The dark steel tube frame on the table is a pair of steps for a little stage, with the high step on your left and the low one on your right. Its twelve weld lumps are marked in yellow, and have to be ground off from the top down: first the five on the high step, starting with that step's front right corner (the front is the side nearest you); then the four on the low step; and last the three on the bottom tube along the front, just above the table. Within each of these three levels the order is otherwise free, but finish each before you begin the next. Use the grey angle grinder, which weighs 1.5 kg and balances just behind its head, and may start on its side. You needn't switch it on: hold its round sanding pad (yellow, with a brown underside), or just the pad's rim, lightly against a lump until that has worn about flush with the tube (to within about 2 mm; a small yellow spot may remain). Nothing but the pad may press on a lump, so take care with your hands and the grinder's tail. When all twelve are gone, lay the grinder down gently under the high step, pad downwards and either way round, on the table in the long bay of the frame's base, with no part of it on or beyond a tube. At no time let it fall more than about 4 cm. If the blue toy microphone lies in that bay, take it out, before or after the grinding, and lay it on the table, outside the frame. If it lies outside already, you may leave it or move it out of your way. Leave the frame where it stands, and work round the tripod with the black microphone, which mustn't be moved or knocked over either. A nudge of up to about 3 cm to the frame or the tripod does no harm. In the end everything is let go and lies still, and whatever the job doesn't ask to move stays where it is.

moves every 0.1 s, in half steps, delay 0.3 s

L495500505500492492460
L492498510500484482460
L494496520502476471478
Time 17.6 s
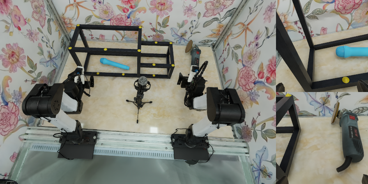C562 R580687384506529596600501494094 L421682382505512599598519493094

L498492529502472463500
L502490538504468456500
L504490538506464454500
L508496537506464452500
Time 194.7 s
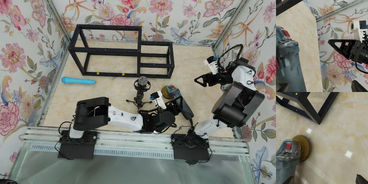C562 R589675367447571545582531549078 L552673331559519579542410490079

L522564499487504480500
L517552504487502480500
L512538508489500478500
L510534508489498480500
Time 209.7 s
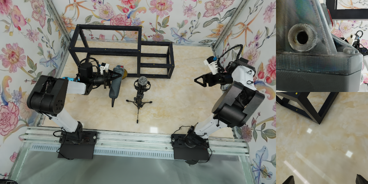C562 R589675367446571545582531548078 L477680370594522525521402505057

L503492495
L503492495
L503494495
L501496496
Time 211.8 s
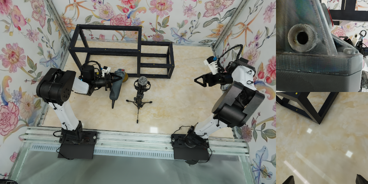C562 R589675367446571545582531548078 L477689370596520521519402509057

L478572448447488510490
L477572444444488508490
L476572440443488509490
L476572438443490509490
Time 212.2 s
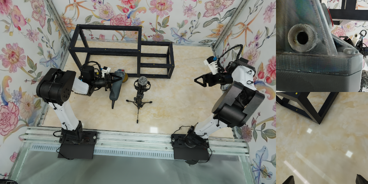C562 R589675367446571545582531548078 L476689370596520521519402508057

L475570436443490509490
L482544449458494505490
L489518461476498503490
L493486471484500502490
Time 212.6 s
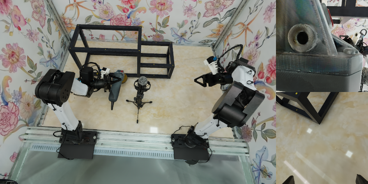C562 R589675367446571545582531548078 L475690368596520521519402507057

L497458476494502499490
L484442483494496499490
L471434490494490499490
L447444500492480500490
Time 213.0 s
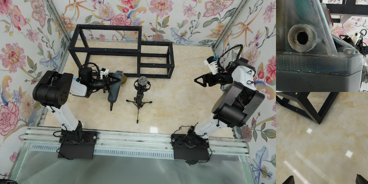C562 R589675367446571545582531548078 L474688367595521521520402510057

L430458507490472502490
L426472510488470501490
L423494511484466502490
L424510509484466502490
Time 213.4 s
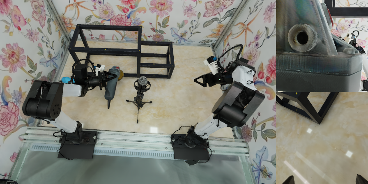C562 R589675367446571545582531548078 L469677367594519528518402506057

L430520507482468502490
L439532503480470502490
L453540500478474501490
L461542499478476501490
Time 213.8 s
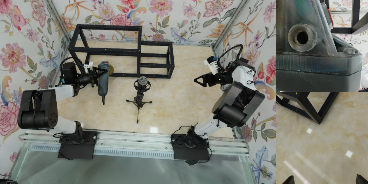C562 R589675367446571545582531548078 L457671371589518543517402507057

L467540497480478500490
L470538496480480500490
L477534497482482502490
L481534496482484500490
